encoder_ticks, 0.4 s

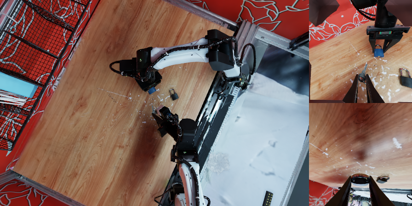R joints 27 122 97 -67 -18 57, 327 -78 55, -18 25 -95, -52 -85 -13, 37. L joints -64 85 36 9 -40 -12, 249 24 108, 84 -26 -48, -40 -89 -23, 18. Camera 251 39 872, 3 -7 -100, -90 -43 0
2360,3435,3147,1286,1844,2692,37,1319,3014,2459,2156,1588,1906,18

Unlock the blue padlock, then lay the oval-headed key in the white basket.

2343,3317,3047,1427,1765,2849,0,1319,3014,2459,2156,1588,1906,0
